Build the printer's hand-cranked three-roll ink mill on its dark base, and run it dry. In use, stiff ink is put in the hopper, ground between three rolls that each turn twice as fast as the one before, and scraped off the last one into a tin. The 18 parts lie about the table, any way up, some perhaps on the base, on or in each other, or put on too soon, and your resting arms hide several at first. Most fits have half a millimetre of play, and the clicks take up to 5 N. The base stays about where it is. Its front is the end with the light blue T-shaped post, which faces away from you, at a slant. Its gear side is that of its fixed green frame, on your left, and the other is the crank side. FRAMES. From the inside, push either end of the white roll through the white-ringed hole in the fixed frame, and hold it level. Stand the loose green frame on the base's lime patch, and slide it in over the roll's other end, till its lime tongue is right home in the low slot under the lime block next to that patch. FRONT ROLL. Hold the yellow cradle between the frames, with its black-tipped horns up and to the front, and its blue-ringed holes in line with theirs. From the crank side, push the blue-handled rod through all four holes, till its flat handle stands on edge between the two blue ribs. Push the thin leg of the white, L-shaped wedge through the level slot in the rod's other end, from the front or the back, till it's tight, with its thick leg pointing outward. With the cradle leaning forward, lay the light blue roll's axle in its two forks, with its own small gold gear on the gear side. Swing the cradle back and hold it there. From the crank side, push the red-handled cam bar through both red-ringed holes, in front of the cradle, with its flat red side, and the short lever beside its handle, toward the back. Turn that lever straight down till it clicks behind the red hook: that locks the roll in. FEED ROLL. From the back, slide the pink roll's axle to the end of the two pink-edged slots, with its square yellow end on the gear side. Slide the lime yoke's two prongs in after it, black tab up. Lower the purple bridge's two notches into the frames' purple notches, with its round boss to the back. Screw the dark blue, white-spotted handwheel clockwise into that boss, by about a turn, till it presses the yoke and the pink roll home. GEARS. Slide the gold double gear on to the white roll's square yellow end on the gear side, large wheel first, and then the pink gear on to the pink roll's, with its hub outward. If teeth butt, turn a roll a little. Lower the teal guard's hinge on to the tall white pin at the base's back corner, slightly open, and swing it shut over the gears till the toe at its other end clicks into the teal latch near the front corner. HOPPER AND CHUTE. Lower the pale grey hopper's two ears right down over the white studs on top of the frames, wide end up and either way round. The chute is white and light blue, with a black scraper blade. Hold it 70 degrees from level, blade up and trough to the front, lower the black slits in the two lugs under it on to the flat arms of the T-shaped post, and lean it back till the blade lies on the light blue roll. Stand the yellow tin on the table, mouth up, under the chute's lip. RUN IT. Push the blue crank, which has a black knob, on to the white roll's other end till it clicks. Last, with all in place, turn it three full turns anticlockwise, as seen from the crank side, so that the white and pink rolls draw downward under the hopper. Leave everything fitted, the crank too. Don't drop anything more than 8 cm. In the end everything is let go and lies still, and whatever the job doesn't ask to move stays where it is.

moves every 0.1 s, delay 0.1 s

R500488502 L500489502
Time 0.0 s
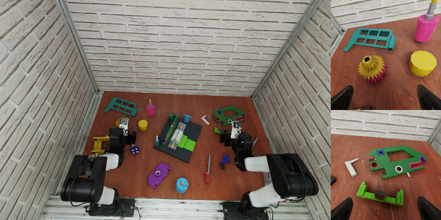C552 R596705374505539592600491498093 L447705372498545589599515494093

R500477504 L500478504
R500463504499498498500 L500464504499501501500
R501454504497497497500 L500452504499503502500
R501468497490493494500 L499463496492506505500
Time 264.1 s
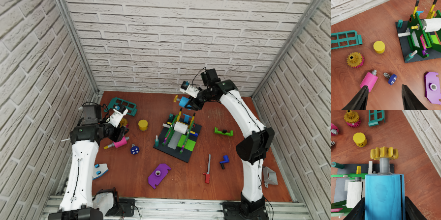C552 R531669391448580529541493591053 L454666350537573557584500446049

R508533499492500494490
R506530499493500495490
R505527500494500495490
R505525502495500496490
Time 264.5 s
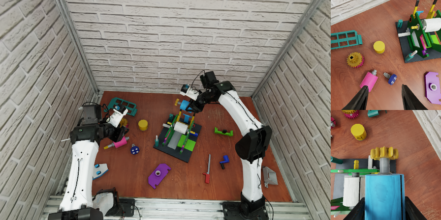C552 R533675391451583525541497591053 L454666350537573557584500446049

R505525503495500496490
R505526503495500496490
R504526503495500496490
R504523502495500497490
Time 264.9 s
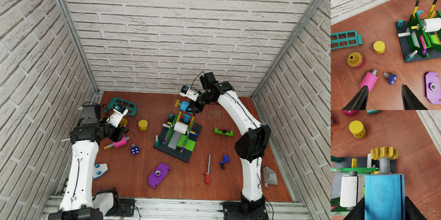C552 R533677392451584524541497591053 L454666350537573557584500446049

R503521501496500497490
R503518500496500497490
R503517500496500497490
R503515500497500497490
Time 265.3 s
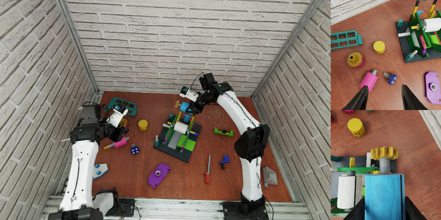C552 R533679392452584524541498591053 L454666350537573557584500446049

R503515500497500497490
R503514500497500498490
R502511499497500498490
R502507499
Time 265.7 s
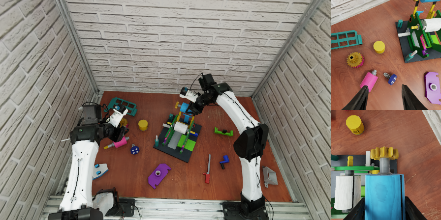C552 R534681392453585522541499591053 L454666350537573557584500446049

R501502498
R501500498
R501500498
R501500498
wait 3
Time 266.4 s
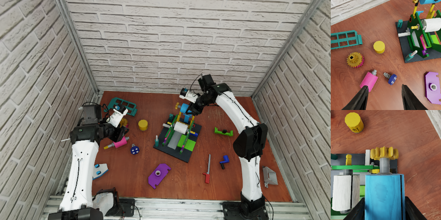C552 R534683392454586521541500591053 L454666350537573557584500446049

hold
R499498502
R498497503
R498497503
